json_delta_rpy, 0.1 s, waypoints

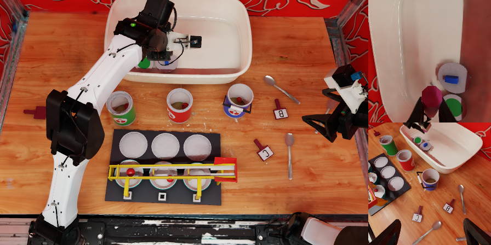R 278 -302 262, 49 59 -64, 76 -64 -2, 81. L 536 52 130, 53 -22 -82, -84 0 -55, 16. Camera -12 18 860, 38 -3 -93, 1 -100 3

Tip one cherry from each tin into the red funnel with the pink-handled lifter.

{"right": {"position": {"x": 0.4, "y": 0.0, "z": 1.0}, "rotation": {"roll": 0.2, "pitch": 0.0, "yaw": 0.0}, "grip": 0.93}, "left": {"position": {"x": 1.8, "y": 2.3, "z": -23.3}, "rotation": {"roll": 0.5, "pitch": 1.8, "yaw": 0.7}, "grip": 0.00}}
